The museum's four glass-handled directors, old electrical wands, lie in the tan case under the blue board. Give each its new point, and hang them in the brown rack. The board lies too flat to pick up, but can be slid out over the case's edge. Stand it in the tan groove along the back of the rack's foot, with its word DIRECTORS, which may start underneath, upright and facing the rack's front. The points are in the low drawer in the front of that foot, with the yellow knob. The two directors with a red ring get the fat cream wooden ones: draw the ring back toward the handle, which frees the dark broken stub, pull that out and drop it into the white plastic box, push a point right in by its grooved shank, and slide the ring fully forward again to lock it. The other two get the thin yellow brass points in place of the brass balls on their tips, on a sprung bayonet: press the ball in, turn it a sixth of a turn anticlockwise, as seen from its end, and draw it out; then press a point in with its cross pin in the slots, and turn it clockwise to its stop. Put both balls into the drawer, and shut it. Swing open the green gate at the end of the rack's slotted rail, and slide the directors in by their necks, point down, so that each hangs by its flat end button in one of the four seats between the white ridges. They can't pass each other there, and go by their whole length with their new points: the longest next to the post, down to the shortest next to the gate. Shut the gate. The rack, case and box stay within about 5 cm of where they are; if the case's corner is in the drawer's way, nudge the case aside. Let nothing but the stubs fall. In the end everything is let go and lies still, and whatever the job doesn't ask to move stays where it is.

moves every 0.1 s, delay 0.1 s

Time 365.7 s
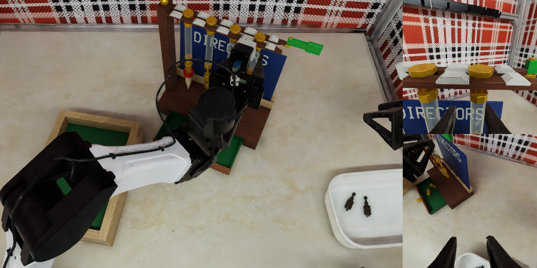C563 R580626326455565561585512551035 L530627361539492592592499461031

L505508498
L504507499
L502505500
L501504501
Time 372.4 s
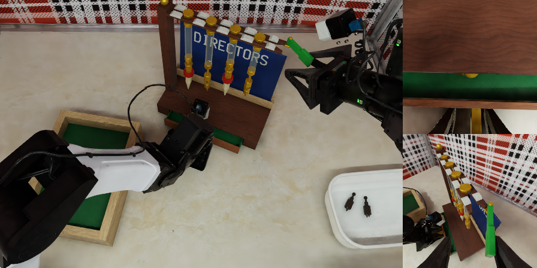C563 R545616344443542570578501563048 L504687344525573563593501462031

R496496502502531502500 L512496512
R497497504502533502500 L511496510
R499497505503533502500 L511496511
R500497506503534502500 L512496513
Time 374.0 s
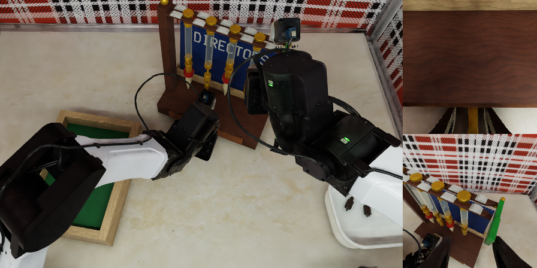C563 R534617345499543590600495504048 L507685349526574562592501460031

R496490504504500504500 L498488492
R499489501504500504500 L498492492
R501489499504500503500 L498493492
R503489497504500503500 L498493492
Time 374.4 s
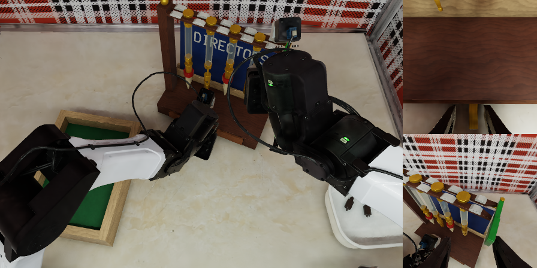C563 R534617345499543590600496503048 L507684349527573563592501460031

R506488495504500503500 L498493492
R507487494504499503500 L498493493
R509488492503499502500 L499495495
R509493493 L499499497
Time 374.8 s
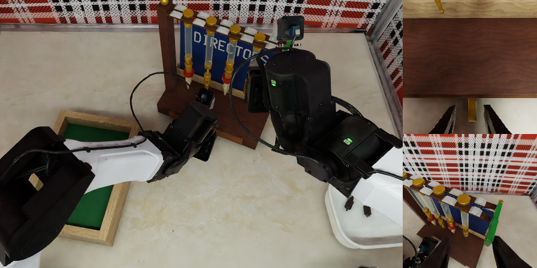C563 R534614344496540592600499504048 L507682347528573563591501459031

R509500494 L498502499
R508506495498501498500 L498503499
R508507495498501497500 L498502500
R509507496498501497500 L499502500
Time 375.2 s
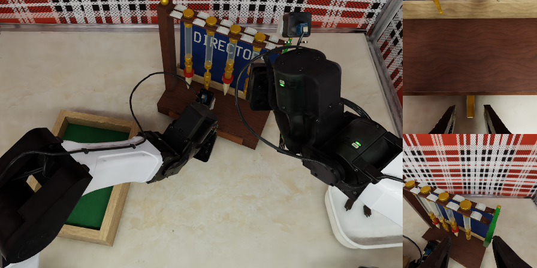C563 R534612344495538592600501505048 L507682347527573563591501459031

R510507496498501497500
R508507495498501497500
R507508496498501497500
R505508498497501497500
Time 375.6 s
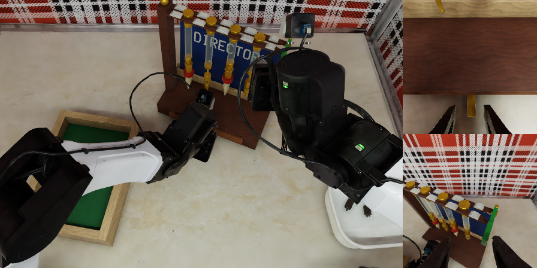C563 R535612343495538593600501505048 L506682347527573563592501460031

R504508499497501497500
R503505500
R501503500
hold
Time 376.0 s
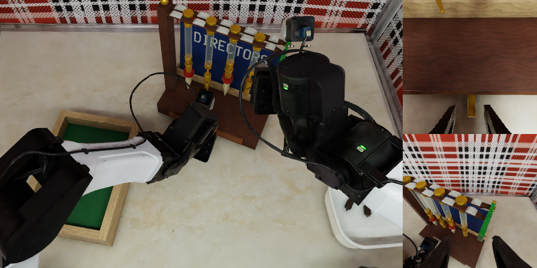C563 R536613343496540592600499505048 L506682347527573563592501460031

hold
hold
hold
R499496492 L497492495
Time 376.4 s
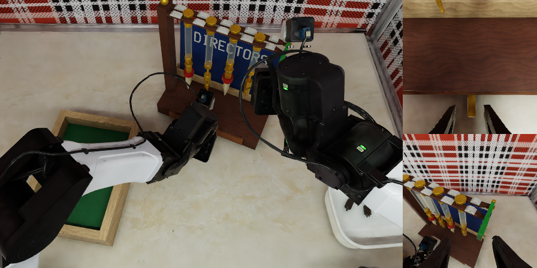C563 R536614343497540592600499504048 L506682347527573563592501460031

R499493483 L495483490
R499487473 L492475483
R497482468 L492467481
R499483475502501503500 L493472486
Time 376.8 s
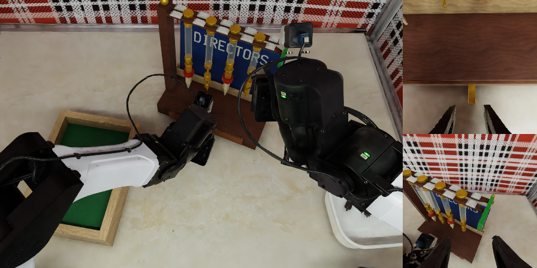C563 R536613338497541591600496505048 L505679343526574562591501460031

R499485480501502503500 L492481486
R497485484501502503500 L491490486
R495484484501502503500 L490494484
R497483486502502504500 L492491487
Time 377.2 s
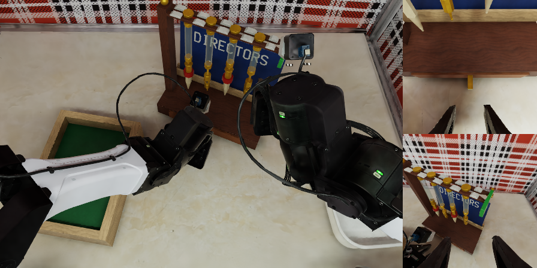C563 R534611332497541591600495505048 L503673338527573563591501460031

R499484488502502504500 L494489490
R500486489502502504500 L494490492
R499485490502501504500 L494491493
R498485490502501504500 L494492492
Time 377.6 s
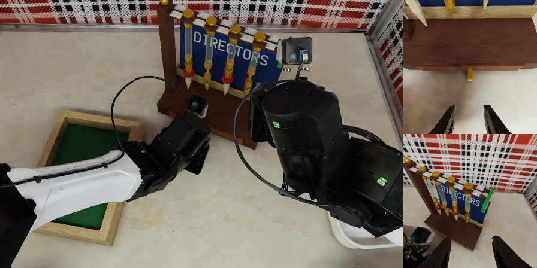C563 R533609328498541591600494505048 L502671335527573563591501460031

R498484490502501504500 L495492492
R499485492502501505500 L496493494
R500487495502501505500 L497494497
R501489497502501504500 L498495499
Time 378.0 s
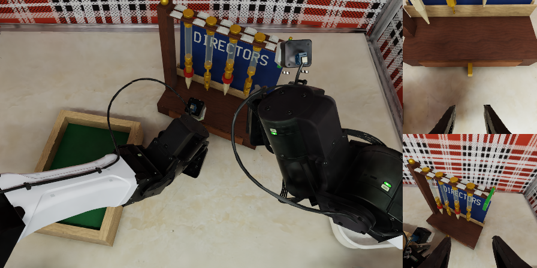C563 R532608327498541591600494505048 L501670333527573563591501460031

R500489497502501504500 L498496500
R500489497502501504500 L498496500
R500489497502501505500 L498495500
R500490498502501504500 L499495500
